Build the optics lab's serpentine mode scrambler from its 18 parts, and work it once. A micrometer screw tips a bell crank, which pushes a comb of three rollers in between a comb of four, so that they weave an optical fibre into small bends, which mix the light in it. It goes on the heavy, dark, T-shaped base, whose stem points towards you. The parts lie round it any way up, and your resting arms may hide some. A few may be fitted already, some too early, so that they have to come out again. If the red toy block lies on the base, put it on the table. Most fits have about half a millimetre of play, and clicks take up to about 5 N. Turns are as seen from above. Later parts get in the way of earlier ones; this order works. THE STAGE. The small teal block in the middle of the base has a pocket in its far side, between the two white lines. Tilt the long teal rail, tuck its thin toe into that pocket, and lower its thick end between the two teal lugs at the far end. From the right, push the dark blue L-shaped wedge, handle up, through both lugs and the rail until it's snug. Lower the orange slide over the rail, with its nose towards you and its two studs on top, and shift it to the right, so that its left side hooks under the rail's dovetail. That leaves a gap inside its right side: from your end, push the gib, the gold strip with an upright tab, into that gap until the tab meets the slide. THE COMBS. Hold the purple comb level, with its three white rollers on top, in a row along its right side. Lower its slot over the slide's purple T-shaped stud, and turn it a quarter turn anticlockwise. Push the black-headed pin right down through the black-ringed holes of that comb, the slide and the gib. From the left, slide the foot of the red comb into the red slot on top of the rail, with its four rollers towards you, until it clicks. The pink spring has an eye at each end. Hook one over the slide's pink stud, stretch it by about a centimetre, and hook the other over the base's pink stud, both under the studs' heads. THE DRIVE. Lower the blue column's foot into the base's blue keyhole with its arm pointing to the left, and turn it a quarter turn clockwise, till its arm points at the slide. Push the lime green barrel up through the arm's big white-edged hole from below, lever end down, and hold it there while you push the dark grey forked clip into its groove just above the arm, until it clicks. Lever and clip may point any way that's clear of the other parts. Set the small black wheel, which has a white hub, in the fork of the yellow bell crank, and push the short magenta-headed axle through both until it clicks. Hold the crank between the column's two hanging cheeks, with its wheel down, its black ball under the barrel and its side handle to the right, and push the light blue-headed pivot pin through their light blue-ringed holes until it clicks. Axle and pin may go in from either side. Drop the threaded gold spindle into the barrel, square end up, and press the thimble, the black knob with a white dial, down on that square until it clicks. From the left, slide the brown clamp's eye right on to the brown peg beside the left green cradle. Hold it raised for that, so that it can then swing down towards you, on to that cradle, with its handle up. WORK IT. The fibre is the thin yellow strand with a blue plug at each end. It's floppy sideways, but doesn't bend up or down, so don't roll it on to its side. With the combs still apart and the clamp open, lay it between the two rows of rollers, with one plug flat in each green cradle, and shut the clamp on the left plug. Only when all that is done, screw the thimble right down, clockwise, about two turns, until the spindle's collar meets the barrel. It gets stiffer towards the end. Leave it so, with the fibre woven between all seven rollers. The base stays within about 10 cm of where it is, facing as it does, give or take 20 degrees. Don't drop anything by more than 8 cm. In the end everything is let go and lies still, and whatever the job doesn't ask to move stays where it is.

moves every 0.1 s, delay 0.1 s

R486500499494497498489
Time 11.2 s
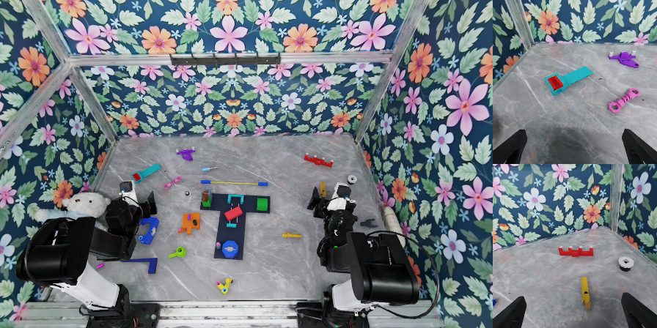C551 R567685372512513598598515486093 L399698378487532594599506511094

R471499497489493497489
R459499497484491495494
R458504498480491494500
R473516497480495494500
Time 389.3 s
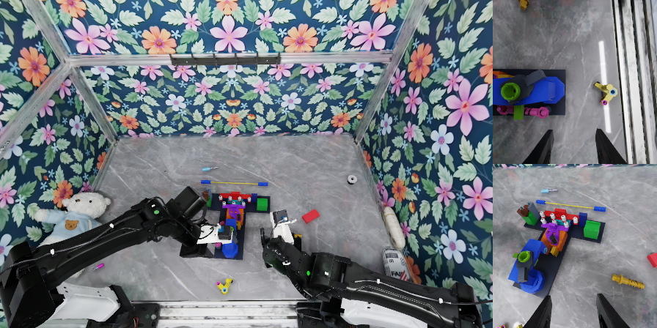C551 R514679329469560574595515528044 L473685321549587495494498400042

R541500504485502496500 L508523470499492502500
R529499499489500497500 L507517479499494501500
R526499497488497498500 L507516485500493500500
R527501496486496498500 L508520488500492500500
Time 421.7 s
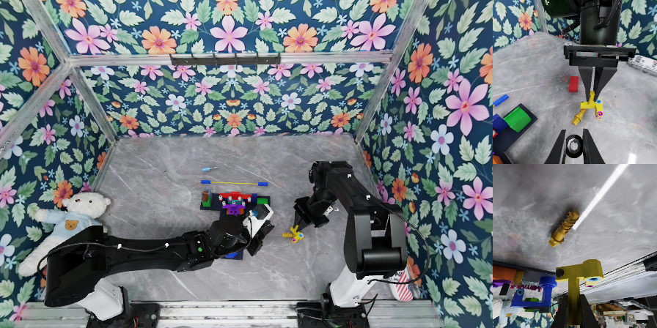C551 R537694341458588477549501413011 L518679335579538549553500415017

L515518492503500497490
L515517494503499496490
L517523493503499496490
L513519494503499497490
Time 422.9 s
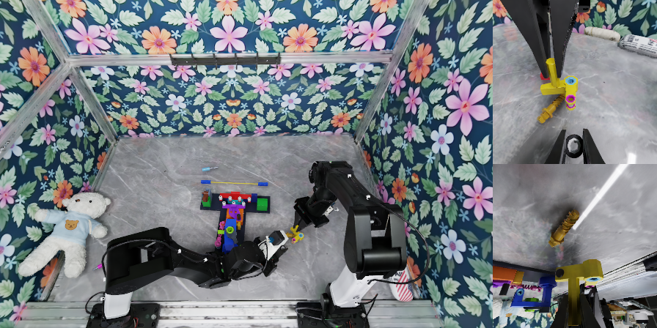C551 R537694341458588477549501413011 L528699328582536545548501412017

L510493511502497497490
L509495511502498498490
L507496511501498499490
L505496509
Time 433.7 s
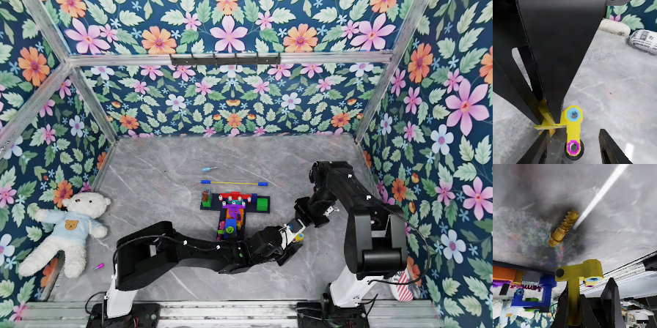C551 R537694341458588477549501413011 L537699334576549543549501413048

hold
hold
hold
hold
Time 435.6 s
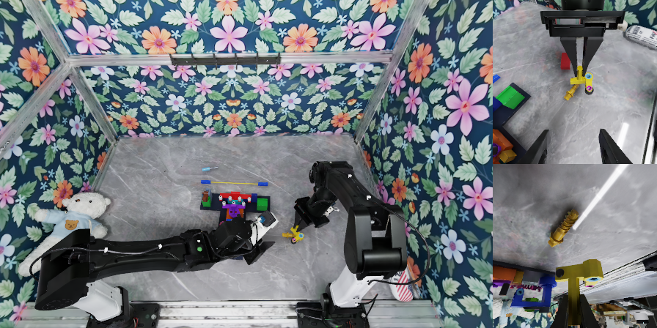C551 R537694341458588477549501413011 L511680328569560541550502413048

L460503495492500510500
L460504494492501511500
L457506492492501512500
L449504493491501514500
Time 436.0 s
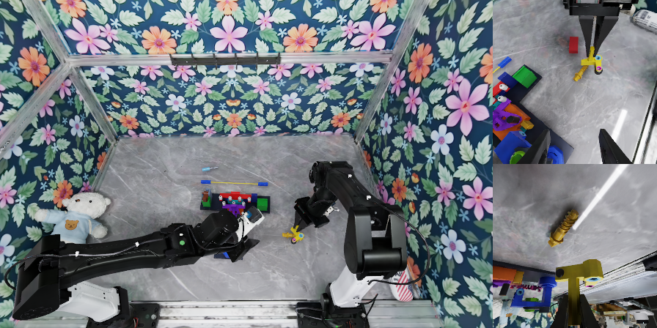C551 R537694341458588477549501413011 L499678328562568538551502414048

L461501493493501510500
L461501493493502510500
L459503492492502511500
L452500493491501512500
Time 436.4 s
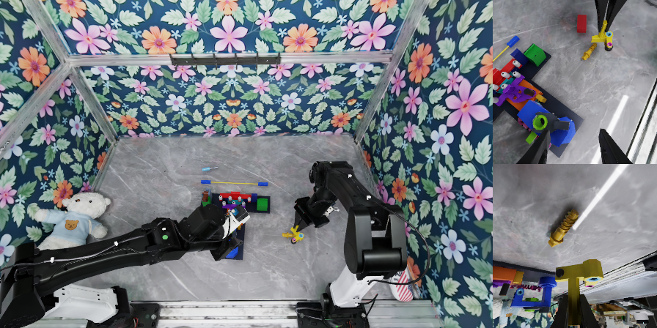C551 R537694341458588477549501413011 L487677328555576535552502414048

L464497493493501508500
L463498491493502508500
L459502490492503510500
L451502492491502511500
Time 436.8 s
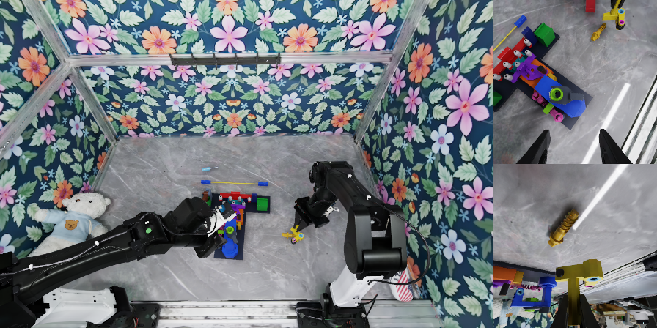C551 R537694341458588477549501413011 L476676328548582531552502415048

L464500492493502508500
L464501489492503509500
L461504488491503510500
L452504490491502511500
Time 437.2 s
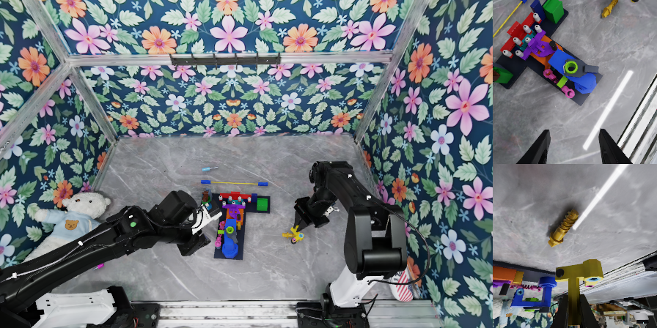C551 R537694341458588477549501413011 L464675328540588527553502415048

L463503489492502508500
L464504487492503508500
L462505487491503509500
L453506489490502510500
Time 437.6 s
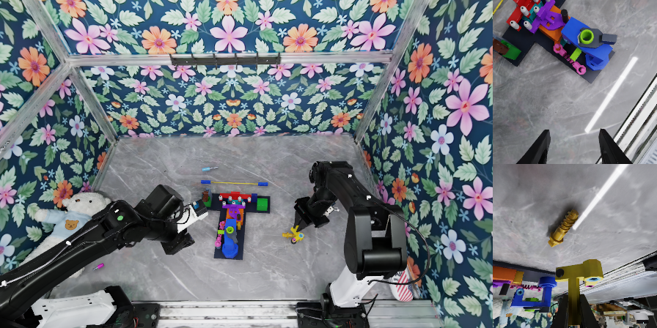C551 R537694341458588477549501413011 L452676328531592523553503415048

L465504488492502507500
L466505486492504507500
L464507485491504508500
L455509487490503509500
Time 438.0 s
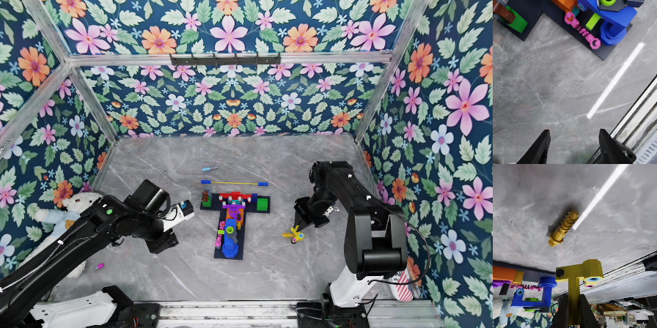C551 R537694341458588477549501413011 L441677328523596519554503416048

L466507487491503507500
L467509485491504507500
L465511484491504507500
L456513485490502509500
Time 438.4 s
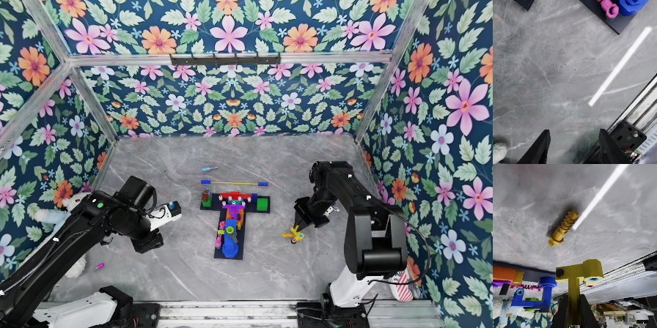C551 R537694341458588477549501413011 L429679328515598514554503416048

L467512485491502507500
L467515483490504508500
L464518483489504509500
L456521483488502510500
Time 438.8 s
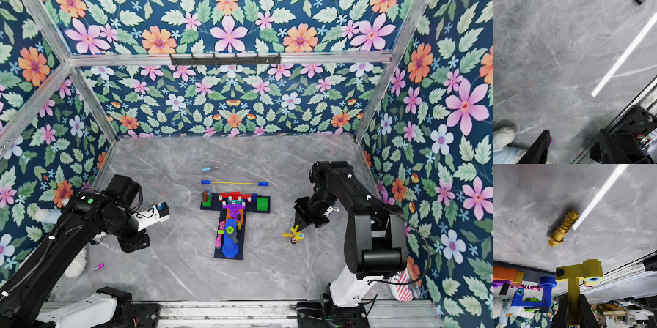C551 R537694341458588477549501413011 L418681328507599510555505416048

L468518484489503508500
L469518484489504507500
L466520485489503508500
L458523485488501509500
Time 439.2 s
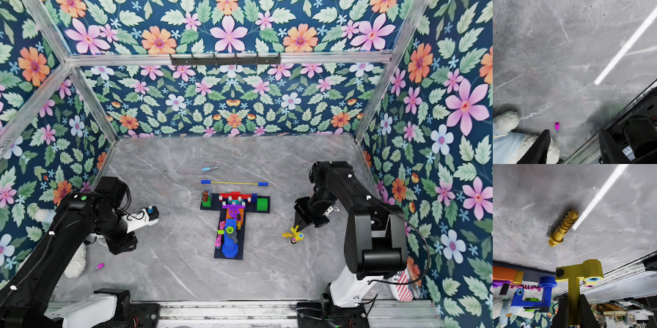C551 R537694341458588477549501413011 L407685327499600504555504416048

L471519486490502506500
L472519488491503506500
L469521488491503506500
L462525487489502508500
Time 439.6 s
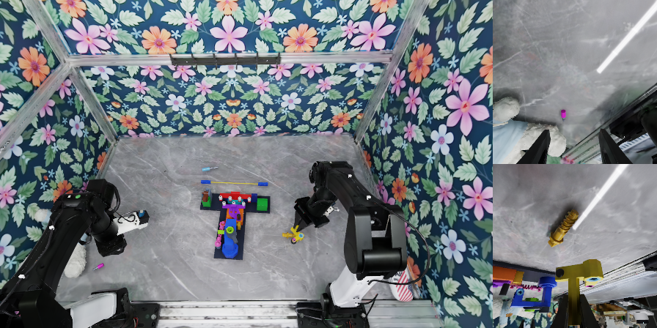C551 R537694341458588477549501413011 L396690326490600499555505416048

L473520488491502506500
L476520490492503505500
L477521490493502504500
L476523488492501504500
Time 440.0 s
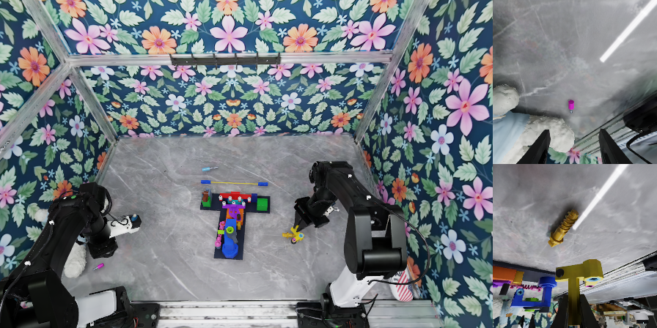C551 R537694341458588477549501413011 L387695326483598494554504416048

L480522488492501504500
L487516490494502502500
L491516489495501501500
L495516488495500500500
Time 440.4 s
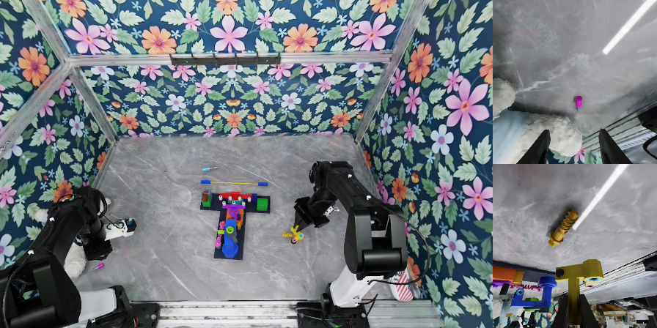C551 R537694341458588477549501413011 L381699326478597492553505415048

L497517487495500499500
L499516488494500498500
L499515488495499498500
L500515487495499498500
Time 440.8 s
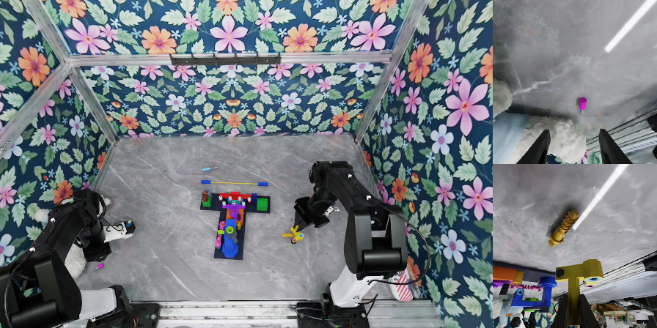C551 R537694341458588477549501413011 L379703326477597491553505415048

L500515486495499498500
L501513486495499498500
L502510487495499498500
L503508487495499497500
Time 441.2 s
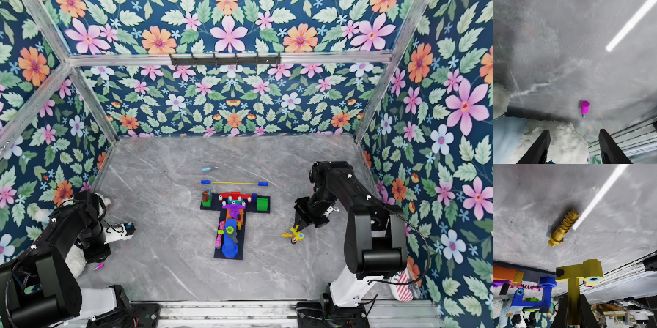C551 R537694341458588477549501413011 L378705326476597492553506415048

L504507487494499497500
L505507486494499497500
L505507486494499497500
L505506487495499497500
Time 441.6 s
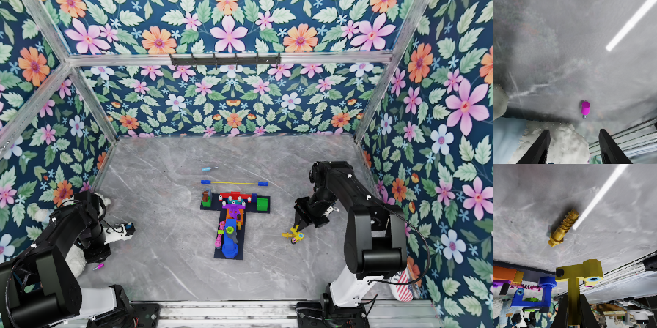C551 R537694341458588477549501413011 L378706325476597490553504415048

L504504490496499498500
L503502494497500498500
L502500496
L501500498
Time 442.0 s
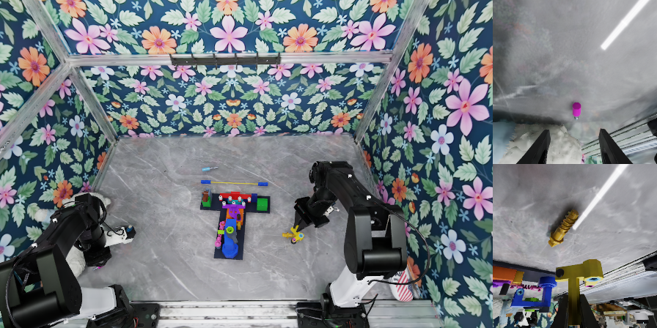C551 R537694341458588477549501413011 L379706323478597487553500415048

hold
hold
hold
hold
L498507500501500500485
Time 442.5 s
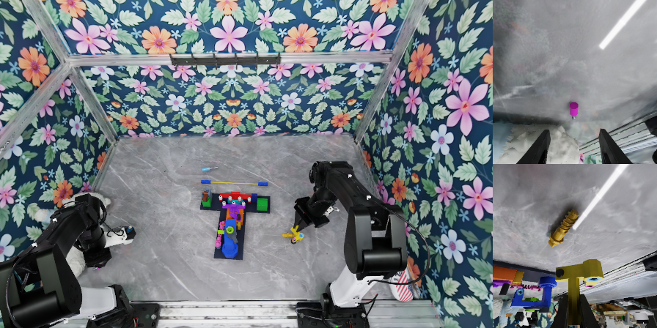C551 R537694341458588477549501413011 L379706322478597486553500415048

L496513499501500500485
L495516499501501500491
L495515502
L495513505503501501500
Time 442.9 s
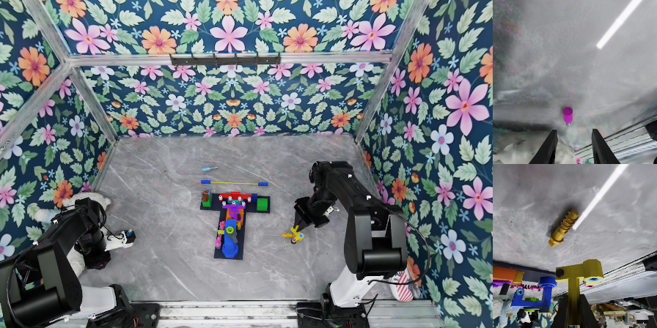C551 R537694341458588477549501413011 L378710320479596484553497415034

L495511506504501502500
L496508506503501502500
L496507506503501502500
L495507505503500501500
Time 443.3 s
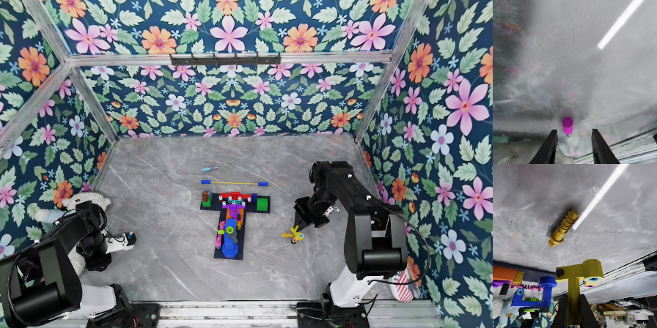C551 R537694341458588477549501413011 L377713320479597485553499415034

L496509503
L496509503
L497506505
L497503505
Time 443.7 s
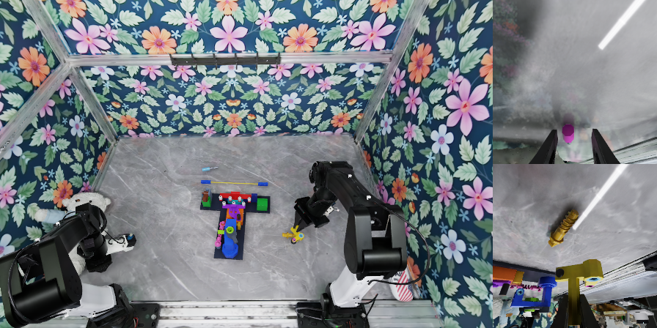C551 R537694341458588477549501413011 L377716319479597485553498415034

L497501505
L498501504
L499501504
L499501504
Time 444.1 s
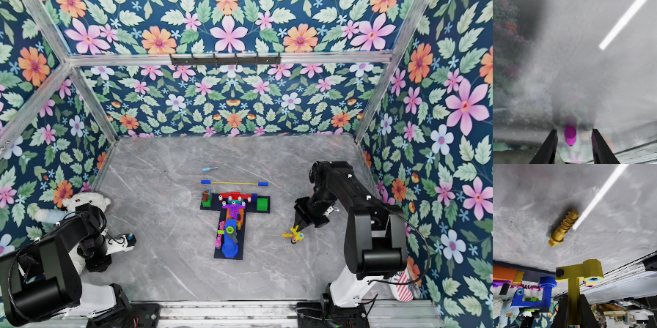C551 R537694341458588477549501413011 L376716320479597486553499415034

L499501503
L500501502
hold
hold
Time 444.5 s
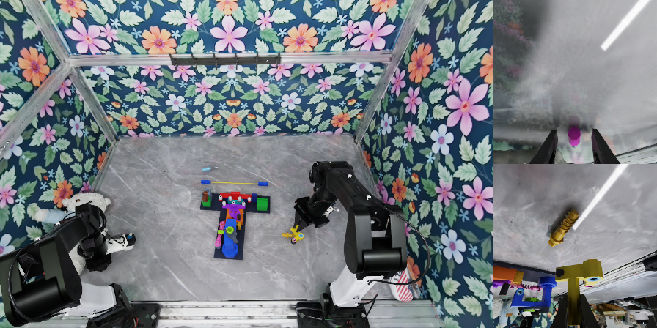C551 R537694341458588477549501413011 L376716321478597487553501415034

hold
hold
L500500500500500500472
L500500500500500500472
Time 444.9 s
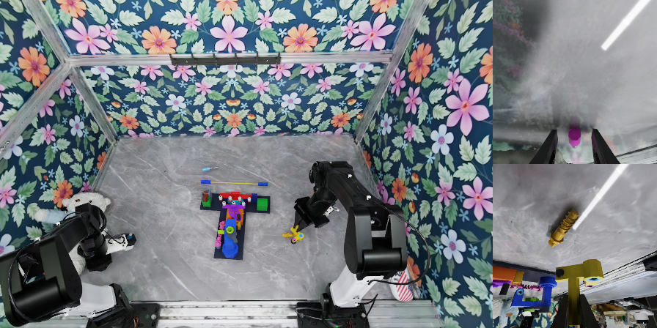C551 R537694341458588477549501413011 L376716321478597487553501415019

L500500500500500500488
hold
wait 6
L502488501
L503477501500501500491
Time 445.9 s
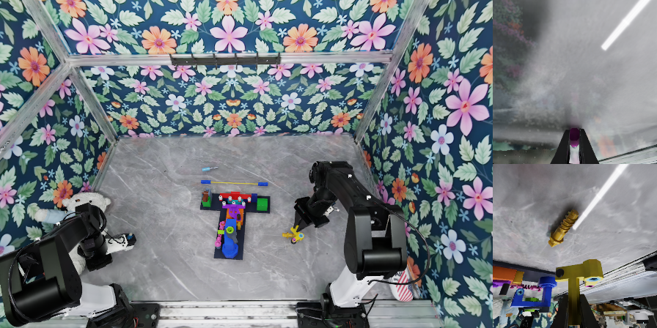C551 R537694341458588477549501413011 L376716321478597487553500415010

L515468503502501497491
L525463505505500494491
L535465503505500491491
L541470499505498488491
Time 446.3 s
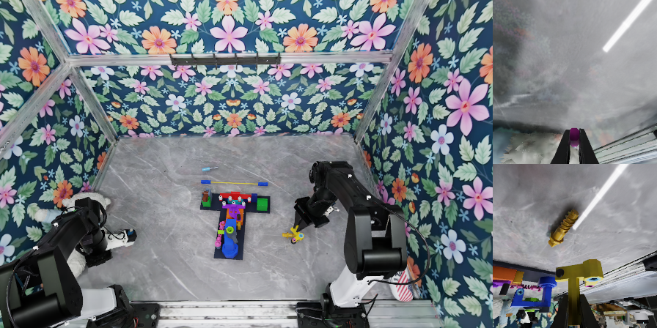C551 R537694341458588477549501413011 L381707323480598492550503413010

L544473498505497487491
L546474498505496487491
L535480499504496489491
L535480500504495489491
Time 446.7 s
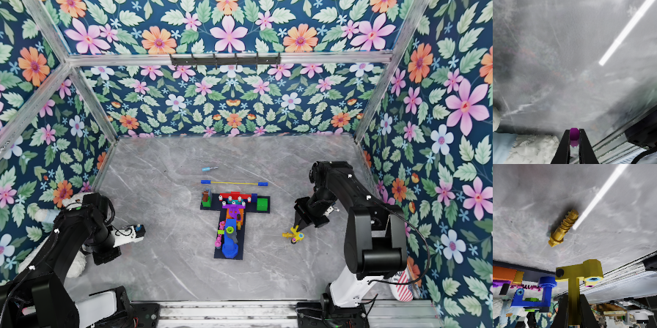C551 R537694341458588477549501413011 L394700323491600498547502412010

L538480500505495488491
L544477503507496487491
L535480503507496489491
L535481503506495489491
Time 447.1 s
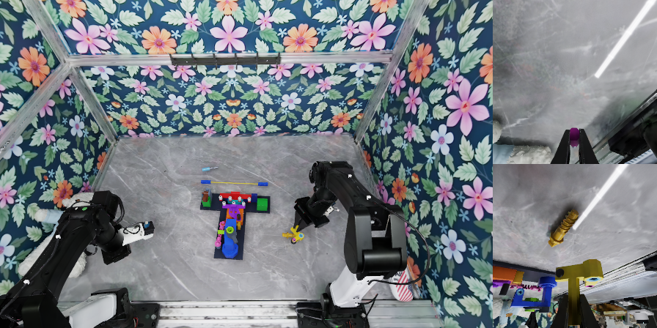C551 R537694341458588477549501413011 L406696323501600503547502412010

L538481503506495488491
L545478505508496487491
L535480505507495489491
L536480506507494488491
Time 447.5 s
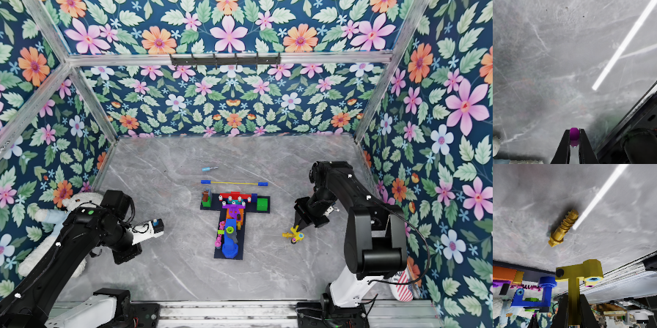C551 R537694341458588477549501413011 L417692323511599507546501411010

L538481507507494487491
L545479507509496486491
L537480508508495488491
L538480512509494487491
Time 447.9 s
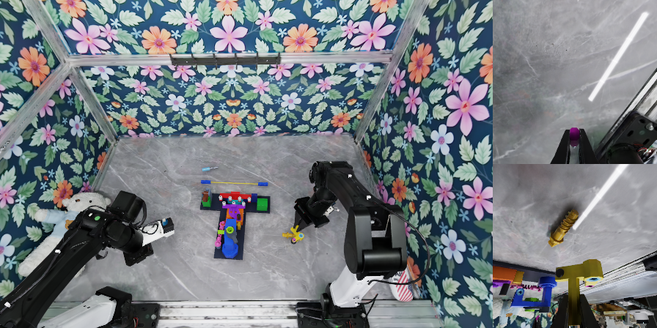C551 R537694341458588477549501413011 L428689321520597510546500411010

L541479514510494486491
L547478514511495484491
L539479513510495485491
L540479515510494485491
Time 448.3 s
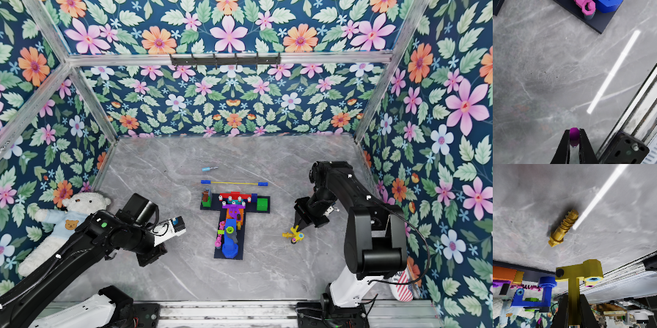C551 R537694341458588477549501413011 L439687322529594515546500411010

L544479515510495484491
L550479514511496483491
L540481515510496486491
L540483516510494486491
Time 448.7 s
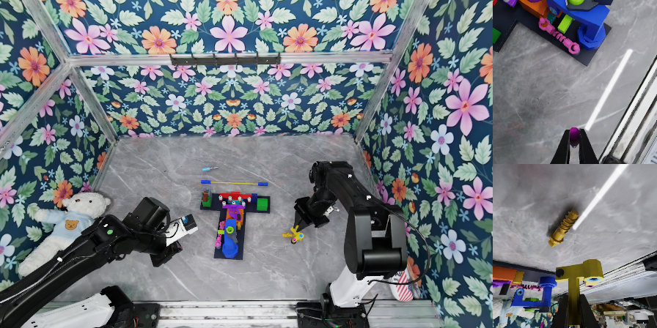C551 R537694341458588477549501413011 L451683322540589520546499411010

L542484516510494485491
L549484516511495484491
L539485516510495486491
L541484518511495485491
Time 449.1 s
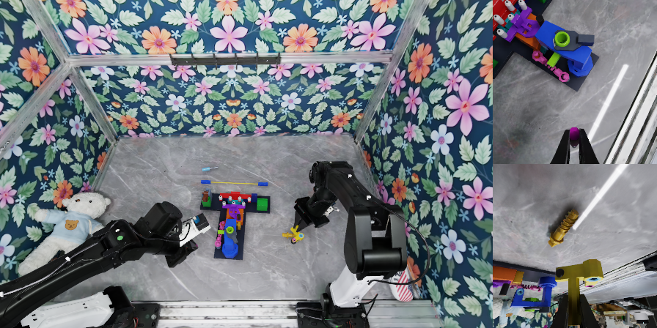C551 R537694341458588477549501413011 L463682322548584525546499411010

L544483517511495484491
L551482517512495482491
L542482515510496484491
L543480516511495483491
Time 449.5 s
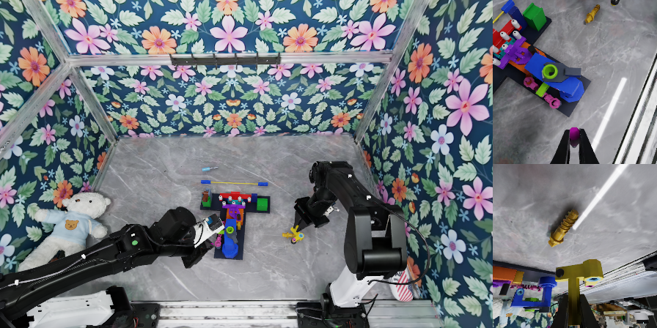C551 R537694341458588477549501413011 L474683323556578529546500411010

L546479516512495482491
L552480516512495481491
L542481514510496483491
L543478516511495481491
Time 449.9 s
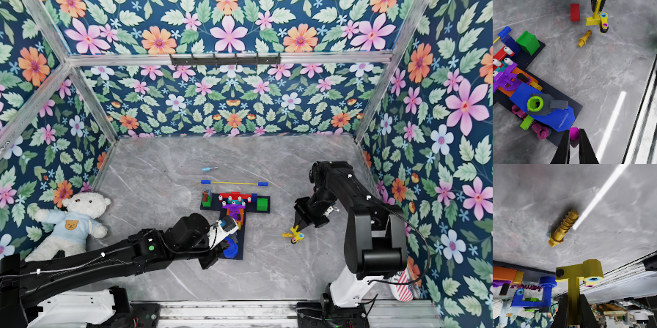C551 R537694341458588477549501413011 L486683324563570533546501411010

L546477516512496480491
L553479514512496479491
L543479512510496482491
L543477513510496480491
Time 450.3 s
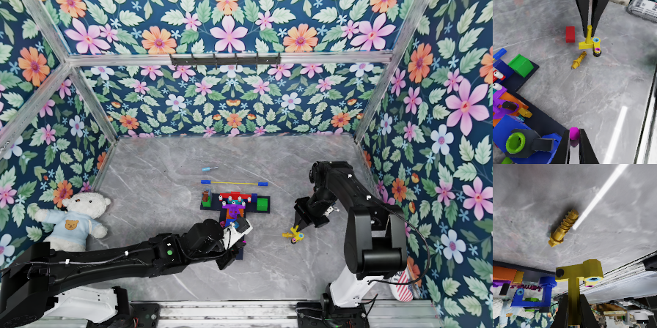C551 R537694341458588477549501413011 L498684325569562538546502411010

L546474514511496478491
L553476513512497477491
L543475512510497480491
L544470513511496478491
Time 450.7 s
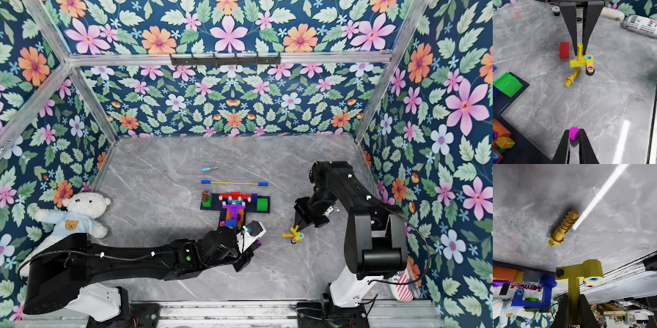C551 R537694341458588477549501413011 L509689326574554540546503411010

L549465514511496476491
L555469513512497475491
L544471511510497478491
L536472512508497480491
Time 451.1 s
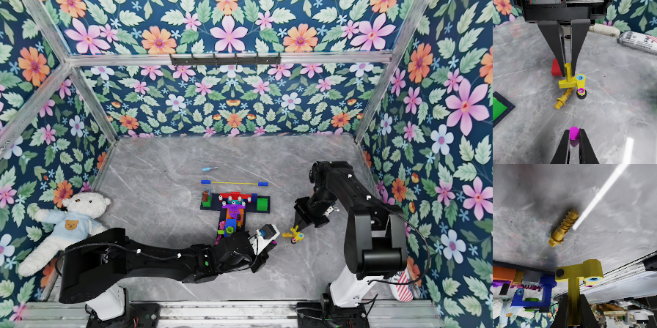C551 R537694341458588477549501413011 L521691327579542543547503412010

L531470514508497482491
L531472514507497483491
L527478512506497486491
L521479509505498488491
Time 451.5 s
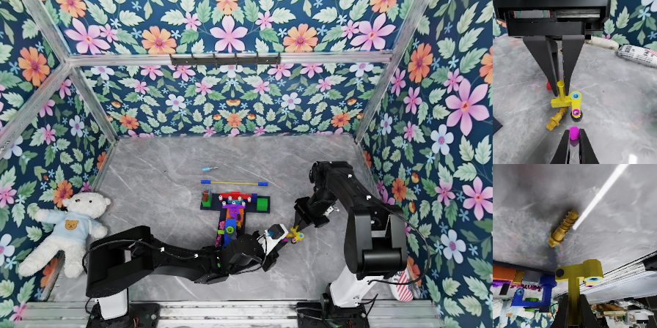C551 R537694341458588477549501413011 L528691329582535546548502412010

L518478509505498489491
L516477510505498489491
L515479511504498490491
L514481512504498491491
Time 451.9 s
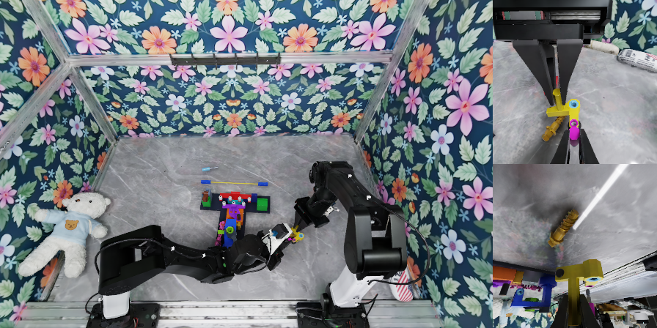C551 R537694341458588477549501413011 L531691330583532546548502412010

L514482511504498492491
L514482510504498492491
L512481509504498492491
L509481508504498492491
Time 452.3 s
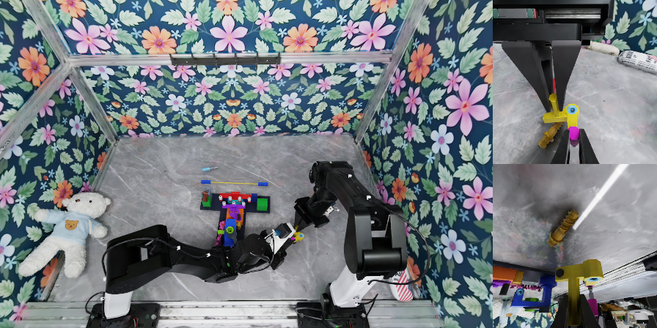C551 R537694341458588477549501413011 L533692331583532546548502412010

L507480508504498492491
L507479508504498492491
L507480508504498493491
L507480508503498493491
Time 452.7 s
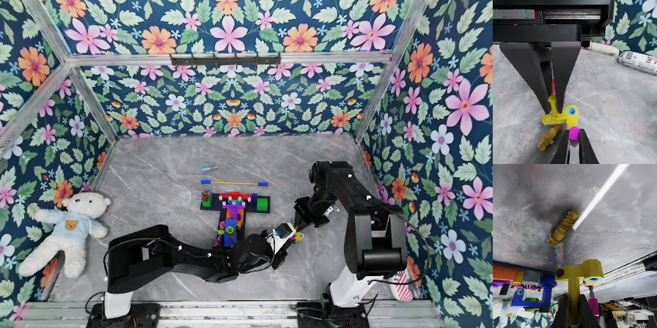C551 R537694341458588477549501413011 L534691331583531546548502412010

L506482507503498494491
L503488506502498495491
L500495504
L500499502
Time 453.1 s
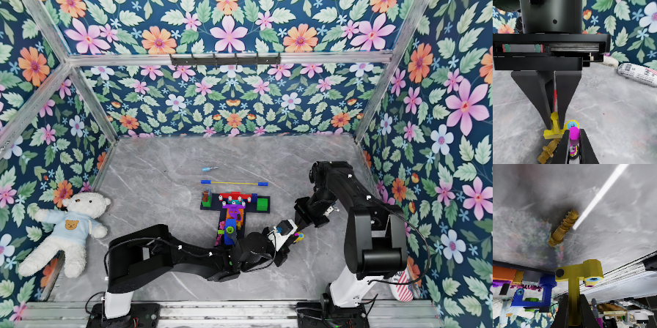C551 R537694341458588477549501413011 L535687333584524548549501413010

hold
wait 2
L500503499
L500505499
L499506499
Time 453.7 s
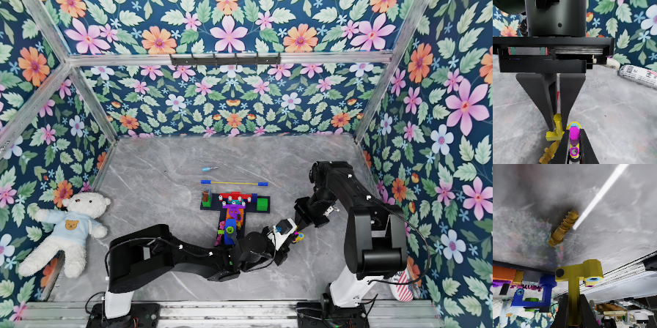C551 R537694341458588477549501413011 L535687333584524549550501413010

L499507499500501501491
L499506498
L499507498
L499506498
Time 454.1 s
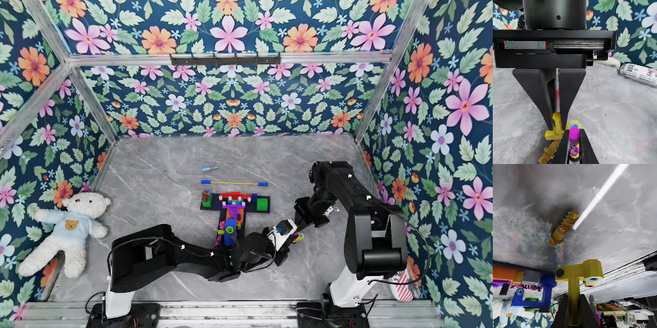C551 R537694341458588477549501413011 L535688333584524549550501413010

L498506498
L498504498
L498504498
L498504498
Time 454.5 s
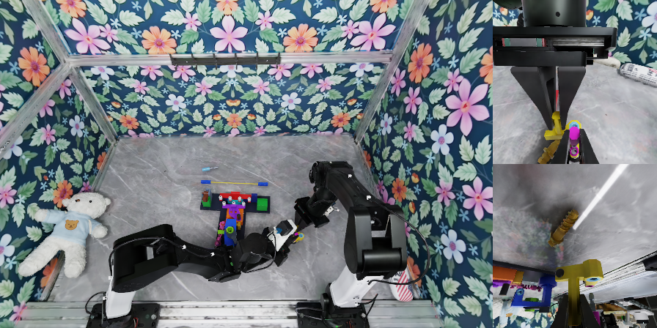C551 R537694341458588477549501413011 L536689333584524549550501413010

L498505498
L498505498
L498505498
L498504499
L499502499
